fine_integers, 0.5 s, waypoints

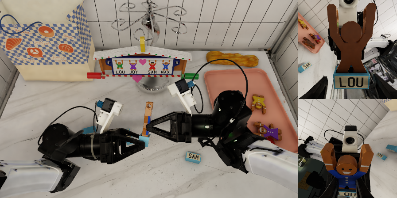R 245 -9 234, 1 100 -4, 56 -4 -83, 29. L 212 18 208, 0 -100 10, -54 8 84, 73. Camera 4 5 714, 56 -1 -83, -1 -100 1
24470,-870,23380,-15631,-4624,-4657,2873,21152,1769,20821,14303,-4248,4646,7348

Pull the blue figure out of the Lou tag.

24470,-870,23378,-15687,-4630,-4655,0,21670,1692,21297,14292,-4173,4912,7262
